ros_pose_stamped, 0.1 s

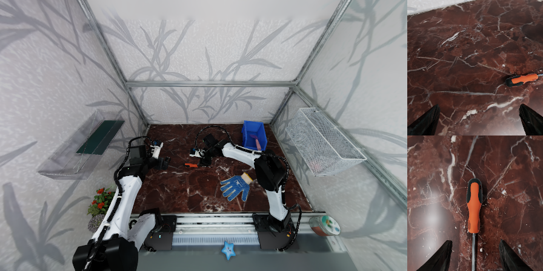R 330 88 70, 2 59 -81, 100 -5 -1, 57. L 301 302 168, 67 -20 -71, -28 -96 1, 92. Camera -45 62 789, 64 0 -77, -1 -100 0
right_pose: {position: {x: 0.3303, y: 0.0884, z: 0.0702}, orientation: {x: -0.691, y: -0.653, z: -0.221, w: 0.217}}
right_gripper: {position: 0.0571}
left_pose: {position: {x: 0.3013, y: 0.3020, z: 0.1682}, orientation: {x: 0.917, y: -0.128, z: 0.373, w: 0.056}}
left_gripper: {position: 0.0918}

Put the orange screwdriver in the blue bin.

right_pose: {position: {x: 0.3302, y: 0.0938, z: 0.0641}, orientation: {x: -0.693, y: -0.650, z: -0.222, w: 0.216}}
right_gripper: {position: 0.0574}
left_pose: {position: {x: 0.3014, y: 0.3020, z: 0.1683}, orientation: {x: 0.917, y: -0.128, z: 0.373, w: 0.056}}
left_gripper: {position: 0.0932}
